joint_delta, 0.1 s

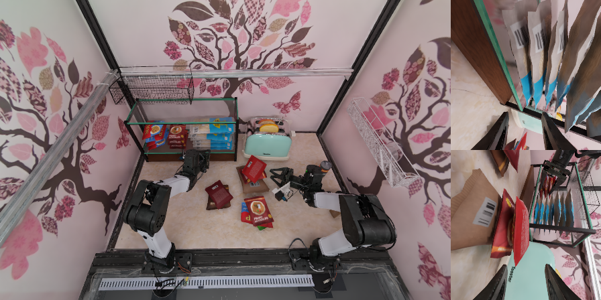R joints 0 88 27 36 -53 -110, 344 -170 128, 55 80 -24, 14 20 97, 47. L joints -16 100 50 27 5 -90, 466 149 135, 85 -35 -39, 37 -12 92, 40. Camera -123 61 883, 64 0 -77, -2 -100 -1

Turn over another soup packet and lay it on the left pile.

R500500500500500500501 L477512510497537521501
